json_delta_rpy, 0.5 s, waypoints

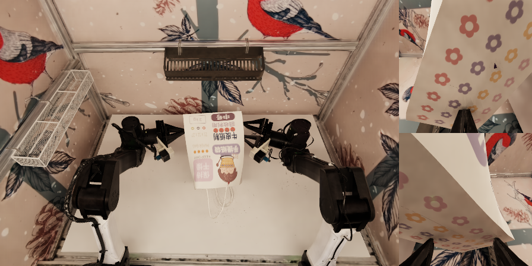R 442 -122 244, 34 94 0, 3 -1 100, 72. L 445 118 240, 22 -98 0, 1 0 -100, 3. Camera -120 22 909, 64 3 -77, 2 -100 -2

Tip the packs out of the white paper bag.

{"right": {"position": {"x": -52.6, "y": 25.0, "z": 39.6}, "rotation": {"roll": -2.6, "pitch": -18.3, "yaw": 6.6}}, "left": {"position": {"x": -46.2, "y": -30.0, "z": 33.1}, "rotation": {"roll": 0.7, "pitch": -17.6, "yaw": -6.7}, "grip": 0.04}}
